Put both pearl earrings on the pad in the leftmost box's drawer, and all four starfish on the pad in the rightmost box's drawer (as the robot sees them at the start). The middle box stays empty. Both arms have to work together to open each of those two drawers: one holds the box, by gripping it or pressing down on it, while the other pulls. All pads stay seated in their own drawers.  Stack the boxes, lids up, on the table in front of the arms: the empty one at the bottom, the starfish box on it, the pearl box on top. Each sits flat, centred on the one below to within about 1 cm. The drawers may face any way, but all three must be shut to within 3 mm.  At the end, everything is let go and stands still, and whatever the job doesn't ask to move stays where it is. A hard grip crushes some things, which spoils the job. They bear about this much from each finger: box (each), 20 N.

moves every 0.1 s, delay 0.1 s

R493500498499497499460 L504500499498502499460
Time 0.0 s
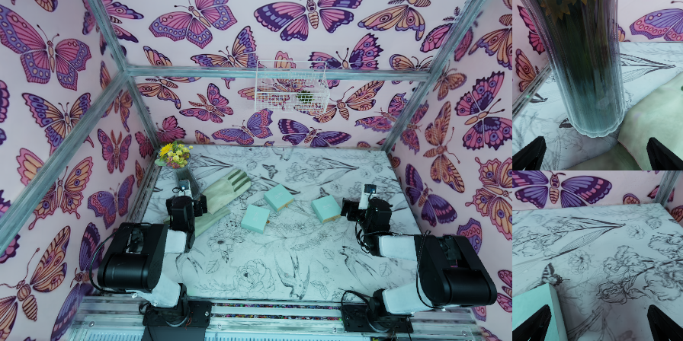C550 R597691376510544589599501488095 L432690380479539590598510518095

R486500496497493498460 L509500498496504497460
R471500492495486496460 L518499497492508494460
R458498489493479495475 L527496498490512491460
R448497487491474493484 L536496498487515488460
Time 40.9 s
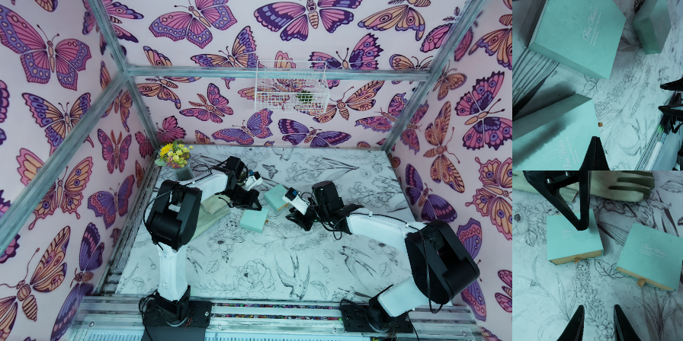C550 R536690360443572539559502581030 L510694368568573491564435459000

R593515485484536487500 L581489525497496496500
R590513485485535488500 L582486523497497496500
R584512485486532490500 L582485520498499496500
R578511485488530491500 L580486515497500497500
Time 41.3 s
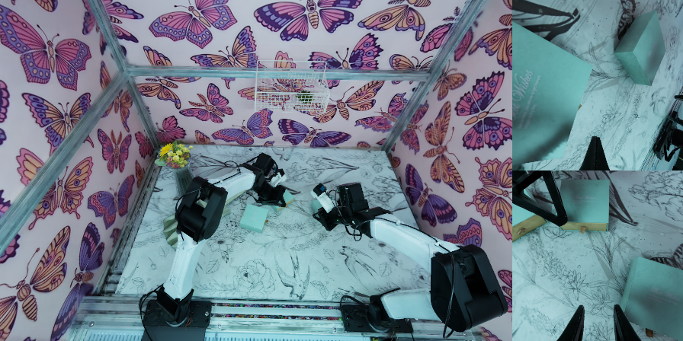C550 R561689361464579550583502556030 L534696374566574490566436461000

R562511484489523493500 L576486512498501496500
R547511483491518494500 L572487510498502495500
R529511482492511496500 L559484510500502493500
R519509483493507497500 L549481510502502492500
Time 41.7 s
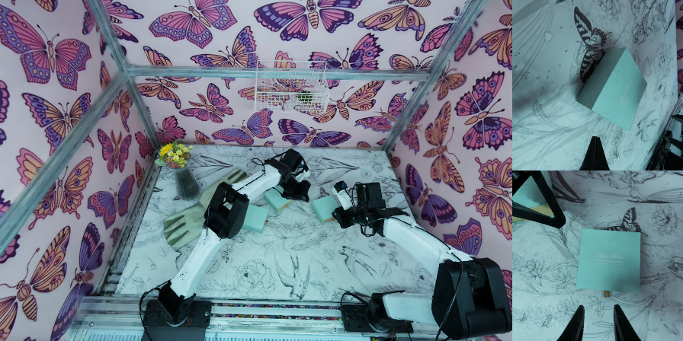C550 R575690361477582552592501539030 L557696379567574490564436458000

R514508483494505498500 L529483503501502493500
R512508484494504498500 L518484498500501494500
R512508485495504498500 L509487493498501495500
R512507485495503498500 L510486494499502495500
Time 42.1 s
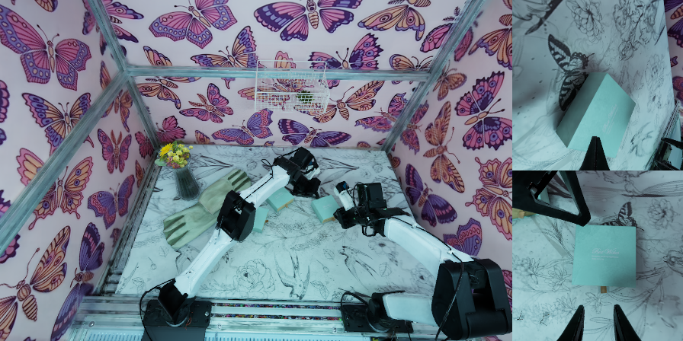C550 R576690360479583551593501537030 L561697380567573491564436458000

R510507487496503498500 L512480496500502493500
R506507490496502499500 L514474498502502492500
R502506493497500499500 L513478498502502492500
R501503497 L510483499501502494500
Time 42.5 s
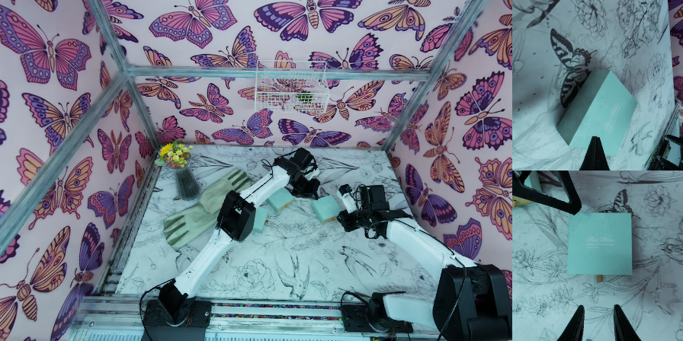C550 R578691356481585549594501535030 L562695380568573490564435459000

L508485498501502495500
L506488498501501496500
L502499496
L500502497
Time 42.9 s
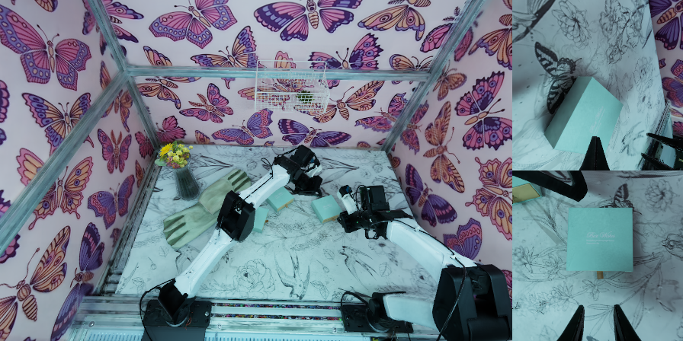C550 R578692356481586548594501535030 L564693380571570489560432458000

L500494500
L500490502
L500491502
L500491502
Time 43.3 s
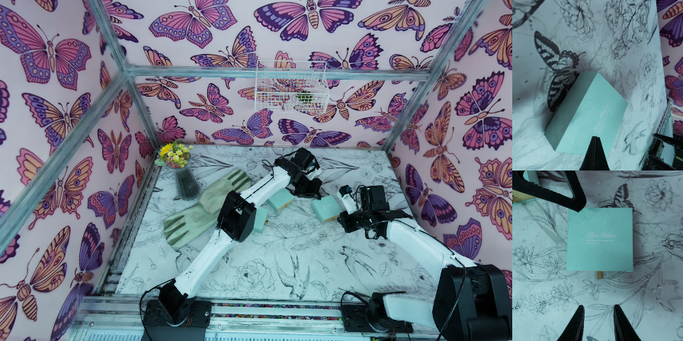C550 R578692356481586548594501535030 L564694379571570489561432459000

L500492502
L500496501
hold
L499503501
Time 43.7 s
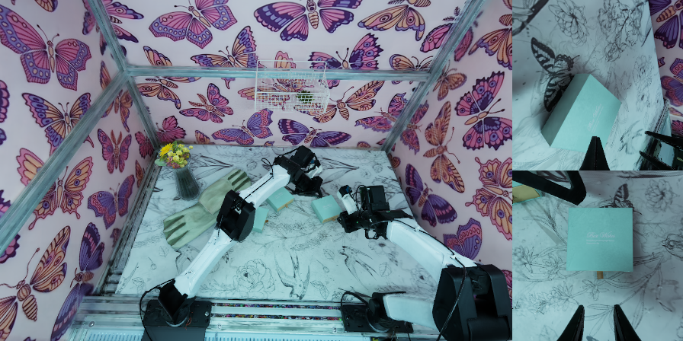C550 R578692356481586548594501535030 L564691380572569490560432457000

L499504501
L499504501
L499503501
L499503500
L499503500
R498507503 L499510500
R497515506 L498516500
R495525510 L497521500
R494531512 L498518501
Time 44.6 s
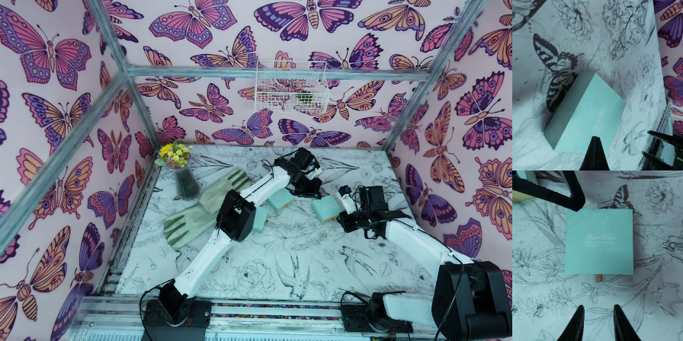C550 R578695357481586548594501535030 L563696379570570489561432459000

R494525513 L499511502
R494517513 L500506503503501499500
R494511512504501501500 L500505503
R495510511503502501500 L499509502
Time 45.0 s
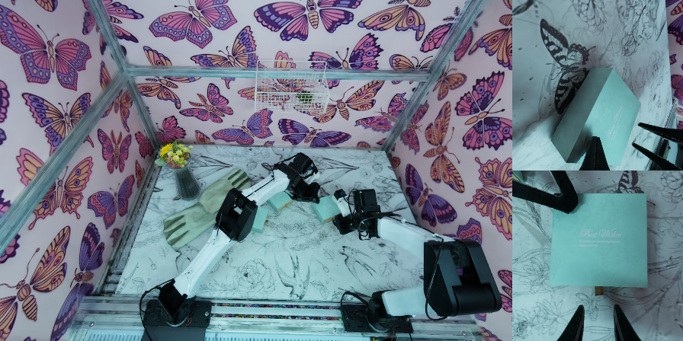C550 R577703360481586547593501536030 L563700379571570489560432459000

R496512508 L498509502
R496513507 L497509501
R496509505 L497508500
R497505503 L497508500
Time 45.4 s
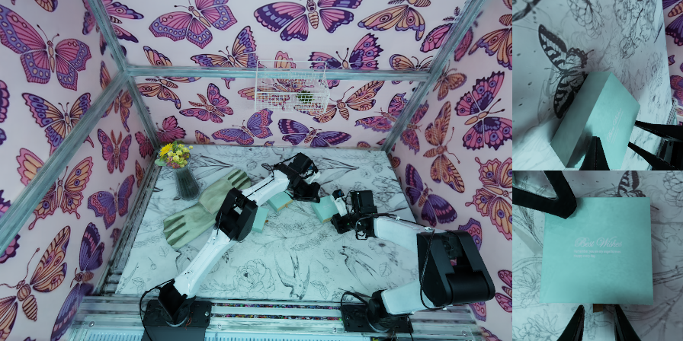C550 R577707362481585548594502535030 L564700379572569489559432458000

R497502502 L496509500
R498502501 L497509500
R498503499 L496508499
R498503499 L496508499
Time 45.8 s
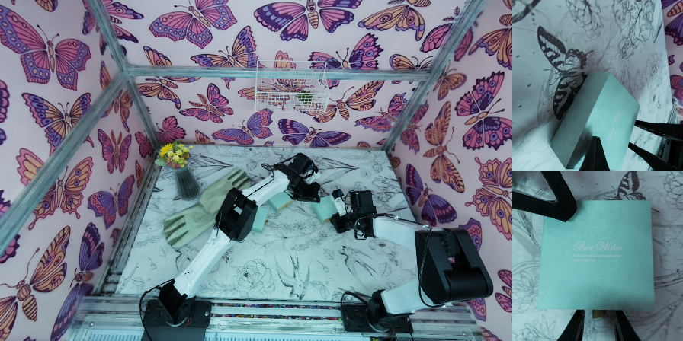C550 R576706363481585549594501535030 L564700379572569490559432456000

R499503499 L496508499
R500502499 L496508499
L496508499
L496508499
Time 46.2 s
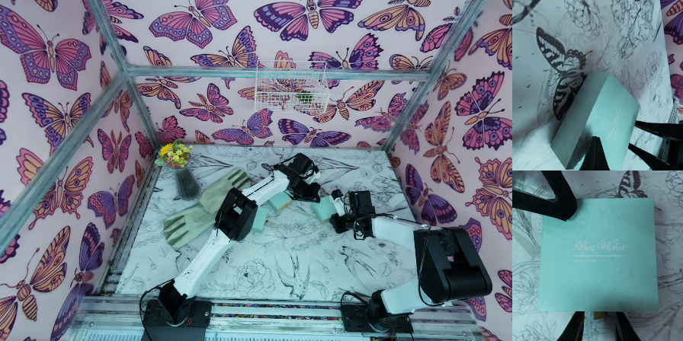C550 R576707363481585549594501534030 L564700379572568490558432456000

L497507499
L497507499
L497507499
L497507499
L497507499
L497506499
L497506499
L498506499
L498506499
L498505499
L498505499
L498505499
R499501499500499499478 L497506499
R499501499500499499478 L497508499
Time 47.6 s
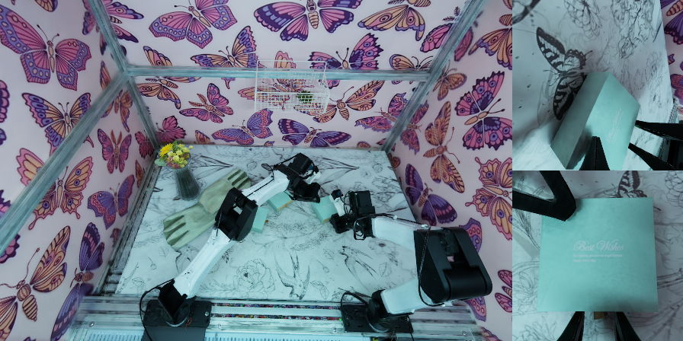C550 R576707363481585549594501534020 L564700379572568490558432456000

R500501500500500500489 L497508499
L497508499
R502500496 L497508499
R504500491 L497508499
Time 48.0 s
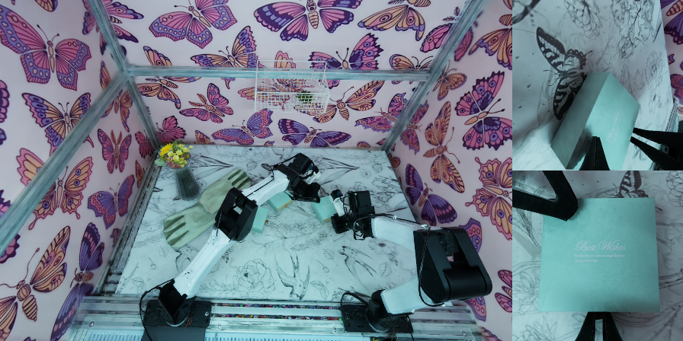C550 R576707362481585549594501534010 L564700379572568490558432456000

R506500486 L497508499
R507500482 L497508499
R508500480 L497508500
R510500479 L498508500
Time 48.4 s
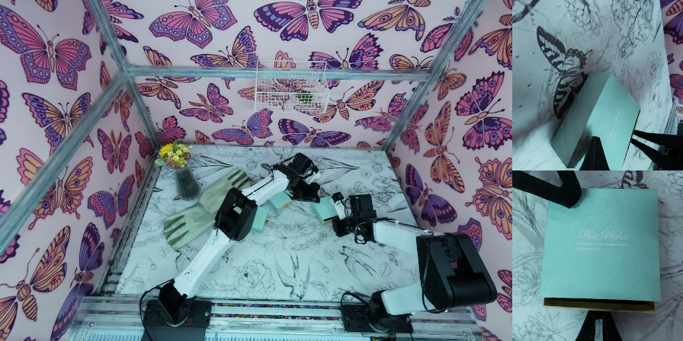C550 R577707359481585550594501535010 L564700379572568489558431456000

R510500479 L498508500
R511499480 L498508500
R511499481 L498507500
R511499482 L498508500
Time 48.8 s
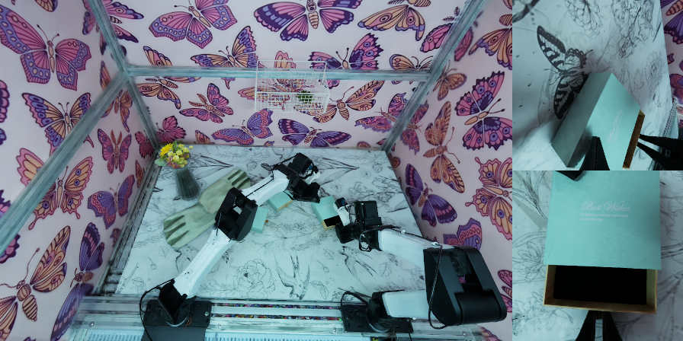C550 R578707352480585549594502535009 L564700379572568489558431456000

R508499488 L498508500
R506499494 L498508500
R504498498 L498507500
R504498499 L498507500
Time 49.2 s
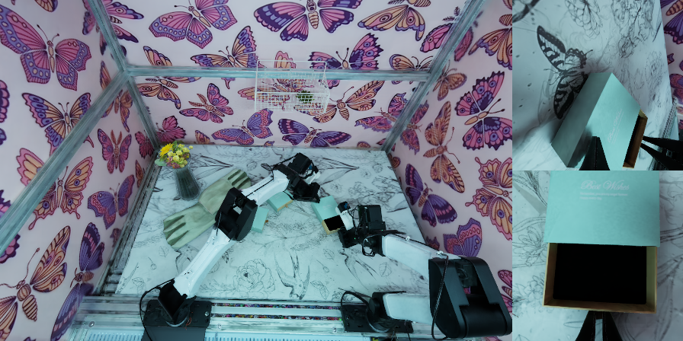C550 R579707350480585549594502535009 L564700379572568489558431456000

R504498499 L498507500
R504498499 L498507500
R503499499 L498507500
R503499500 L498507500
R502499501 L498507500
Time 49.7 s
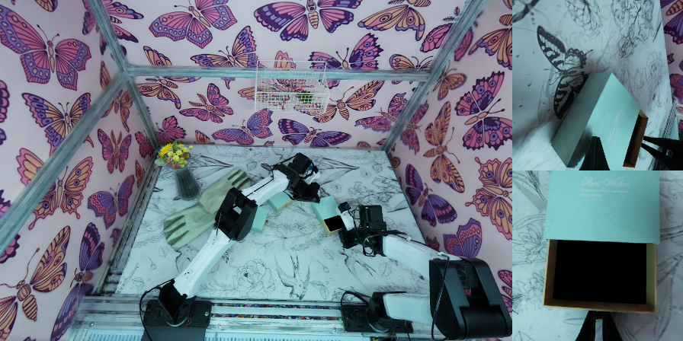C550 R580707349480585548593502535009 L564700379572568489558431456000

R502499501 L498507500
L498507500
L498508500
R501499502 L498507500
R501499502 L498508500
R501499502 L498507500
R500499502 L498507500
R500499502 L498507500
R500499502 L498507500
R500499502 L498507500
L498507500
L498508500
L498507500
L498508500
L498507500
L498507500
R500499501501500499515 L498507500
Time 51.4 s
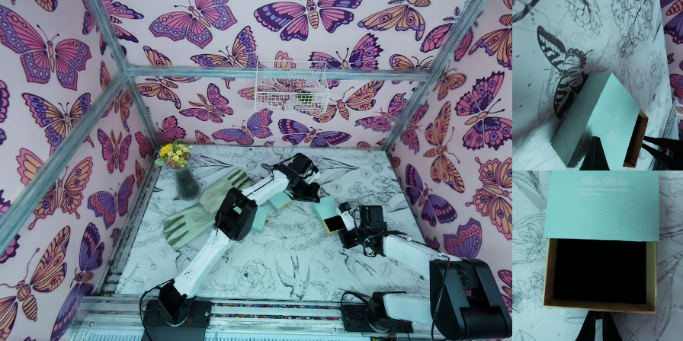C550 R580707349480585548594503535009 L564700379572568489558431456000

R501499501500500499515 L498507500
R499499500500499500509 L498507500
R496500498 L498508500
R495500498499497502500 L498507500
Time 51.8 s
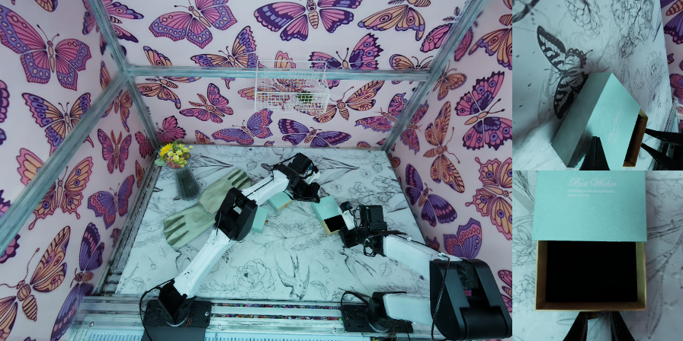C550 R582707350484585549595500532024 L564700379572568489558431456000

R495500498499497502500 L498507500
R498495492 L498507500
R500491487 L498507500
R502480484 L498507500
R504473482 L498507500
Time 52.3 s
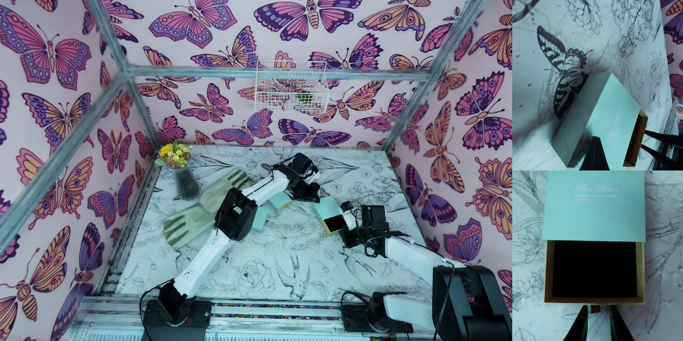C550 R581703348482584552594500533024 L564700379572568489558431456000

R492472479493499499507 L498507500
R481470479489498497507 L498507500
R458483476481499494500 L498507500
R445498473475501491500 L498507500
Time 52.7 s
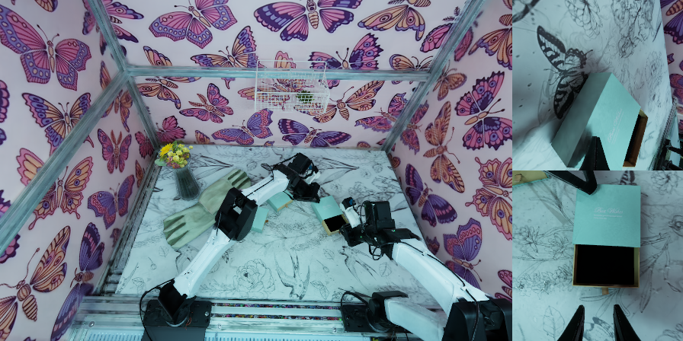C550 R574691346480585548592500539030 L564700379572568489558431456000

R439508473472505489500 L498507500
R443511477472510488500 L498508500
R459519487480511489500 L498507500
R472528494487510491500 L498507500
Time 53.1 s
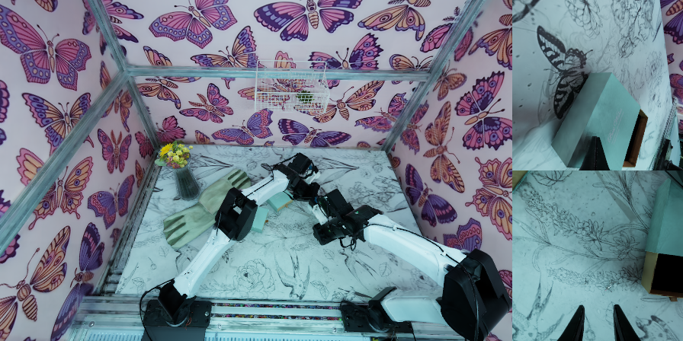C550 R548692341483596524590505543030 L564700379572568489558431456000

R493536494492508492500 L498507500
R503536496495506494500 L498507500
R504529499498504496500 L498508500
R505528499499502496500 L498507500
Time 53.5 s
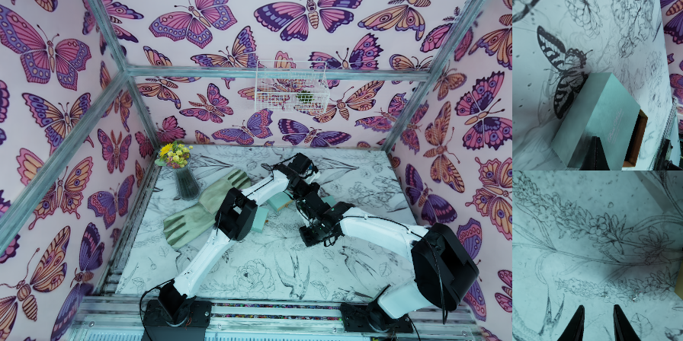C550 R546702340489598517593504537030 L564700379572568489558431456000

R506526498498502496500 L498507500
R508526495497501495500 L498507500
R508520495497501495500 L498507500
R508514496498501495500 L498507500
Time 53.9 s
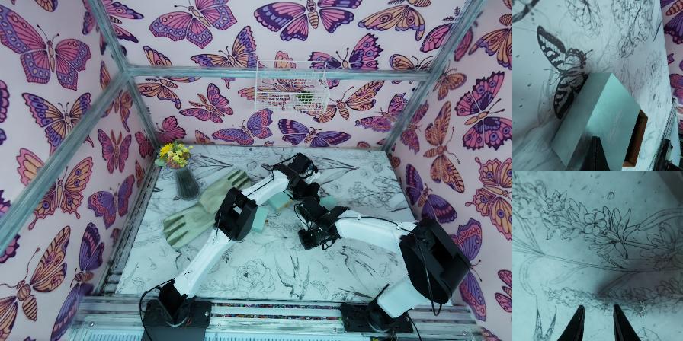C550 R546707339490598516593504536030 L564700379572568489558431456000

R507510497498501496500 L498507500
R507509496498501496500 L498507500
R508509495498501496500 L498508500
R508509495498501496500 L498507500
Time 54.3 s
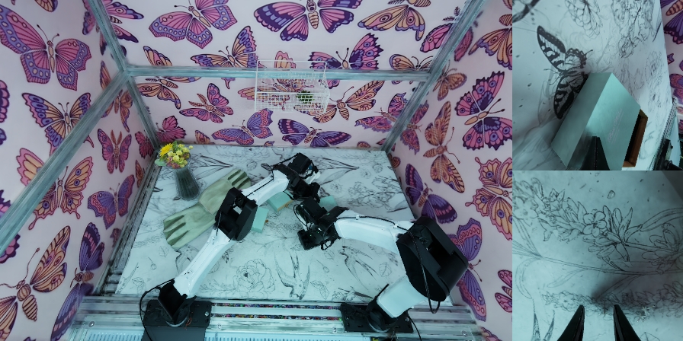C550 R546708340490598517593504536030 L564700379572568489558431456000

R508508495498501496500 L498507500
R505505497499500497500 L498508500
R503502498 L498507500
R502501499 L498507500
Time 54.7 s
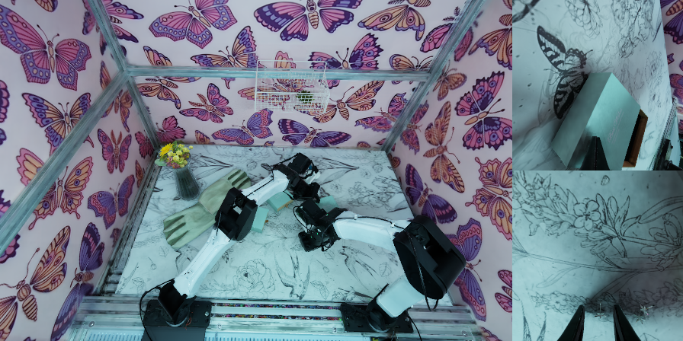C550 R548710339493599516594501535030 L564700379572568489558431456000

R501501499 L498507500
L498507500
L498507500
R500500499499500500470 L498507500
R500500499499500500470 L498507500
